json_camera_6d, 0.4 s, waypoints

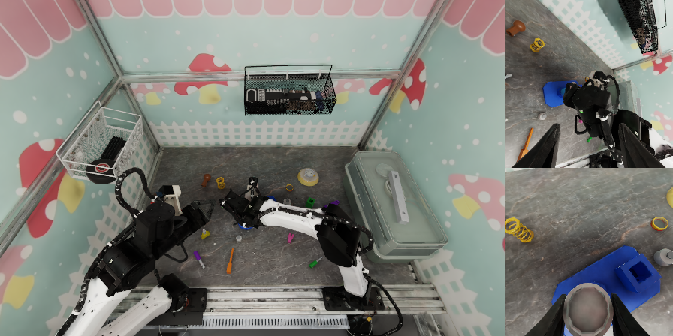R -4 144 884, 5 -9 99, 99 12 -4, 44. L -138 120 638, 46 -32 83, 64 -52 -56, 60. Camera 883, 0 -63 -78
{"right": {"position": [-0.004, 0.144, 0.884], "rotation": [0.111, -0.989, -0.096, 0.992, 0.115, -0.042], "gripper": 0.044}, "left": {"position": [-0.138, 0.120, 0.638], "rotation": [-0.609, -0.793, 0.036, 0.644, -0.519, -0.562], "gripper": 0.060}}

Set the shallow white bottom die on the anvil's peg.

{"right": {"position": [0.006, 0.153, 0.892], "rotation": [0.087, -0.990, -0.107, 0.991, 0.097, -0.092], "gripper": 0.031}, "left": {"position": [-0.139, 0.120, 0.638], "rotation": [-0.616, -0.787, 0.031, 0.644, -0.525, -0.557], "gripper": 0.060}}
